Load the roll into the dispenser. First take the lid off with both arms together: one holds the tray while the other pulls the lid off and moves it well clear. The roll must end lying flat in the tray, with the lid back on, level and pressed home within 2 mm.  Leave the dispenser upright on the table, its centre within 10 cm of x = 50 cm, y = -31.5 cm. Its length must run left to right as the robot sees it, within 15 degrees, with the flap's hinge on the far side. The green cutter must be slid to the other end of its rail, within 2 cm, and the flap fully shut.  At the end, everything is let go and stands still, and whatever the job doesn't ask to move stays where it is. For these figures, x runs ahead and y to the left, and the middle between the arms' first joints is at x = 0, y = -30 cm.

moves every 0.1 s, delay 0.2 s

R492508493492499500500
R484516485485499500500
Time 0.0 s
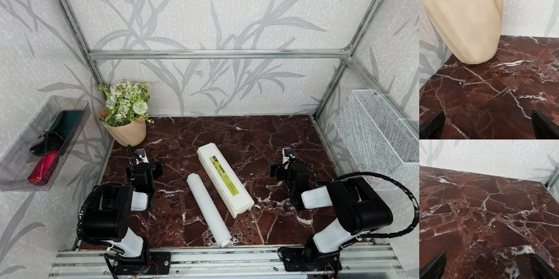C551 R585705383503536593599487502095 L428702379469536588595507531095

R465505482482496501500
R450490484484494502500
R438479487486492503500
R434480485485491502500
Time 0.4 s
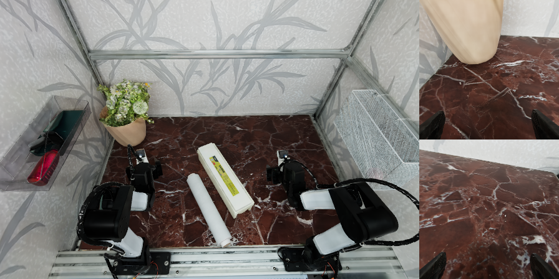C551 R574706379496548588599488511095 L428702379469536588595507531095

R434487483483491501500
R435490482483491500500
R434494483483491500500
R432500484483491499500
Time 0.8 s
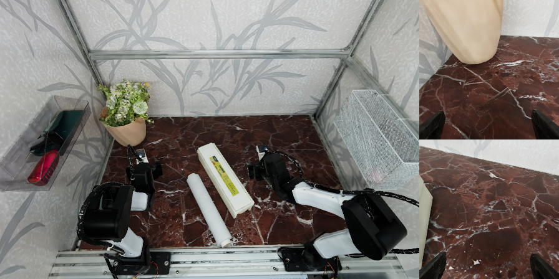C551 R551697376482554582596493526095 L428702379469536588595507531095

R436507486485491498500
R440509488488491498500
R454509491490493498500
R463508492491495499500
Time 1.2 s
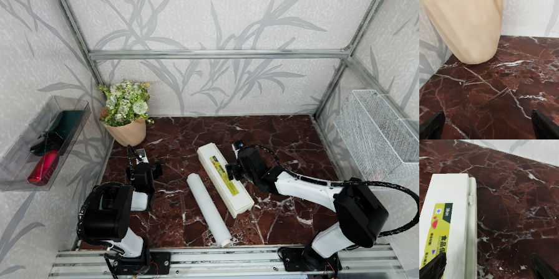C551 R527695372471564571592497540095 L428702379469536588595507531095

R479504494493497500500
R490502496495499500500
R496501497497500500500
R497500499
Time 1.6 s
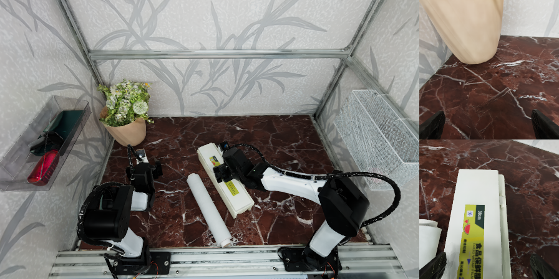C551 R517697370468569565589499545095 L428702379469536588595507531095

R496499499
R496499500
R496499500
R497500499
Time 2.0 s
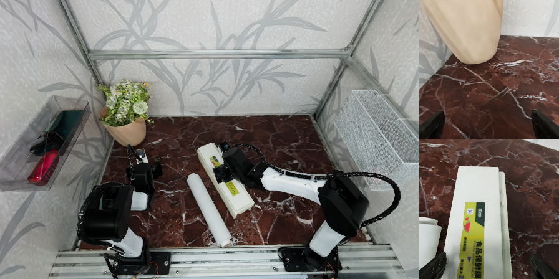C551 R517697370468570564589499545095 L428702379469536588595507531095

R498500499
hold
hold
hold
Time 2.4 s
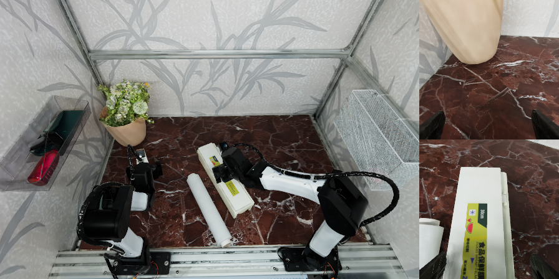C551 R516697370468570564589500545095 L428702379469536588595507531095

hold
R497498496501500501500
R494497491502499502500
R494503492
R498509496
R504515499
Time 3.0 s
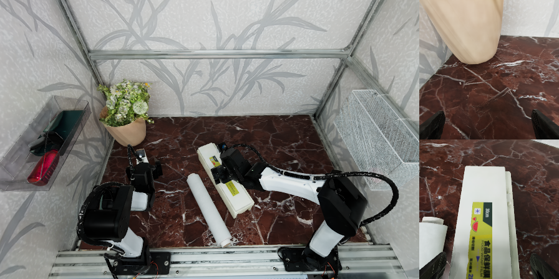C551 R514697368467570563589500547095 L428702379469536588595507531095

R506520500
R506521501
R505520501
R506517501500502499500
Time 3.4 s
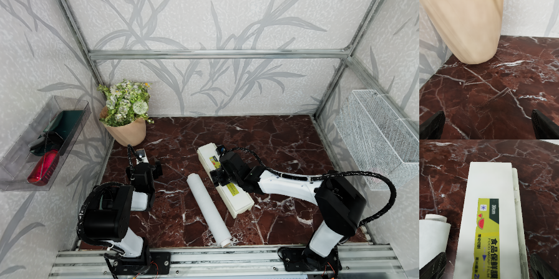C551 R513701367465570563588501547095 L428702379469536588595507531095

R507516500
R507512500
R507510500
R506507500
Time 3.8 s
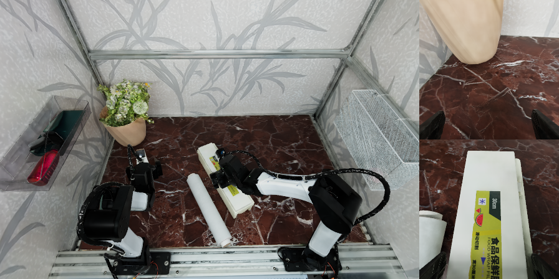C551 R513704367466570563588501547095 L428702379469536588595507531095

R506506500
R507507500
R507507500
R506505500
